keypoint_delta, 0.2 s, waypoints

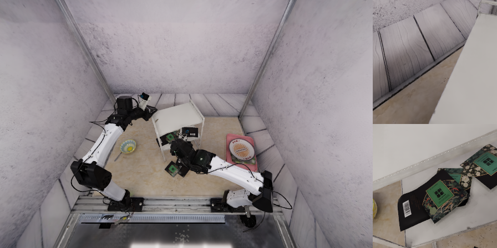R -51 592 385, -34 47 81, 92 35 18, 51. L -201 521 581, 64 35 68, 73 0 -69, 12. Camera 893, 0 75 66, 100 0 0

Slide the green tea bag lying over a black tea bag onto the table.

R494522493506468516482497499 L500520500493517494500520487
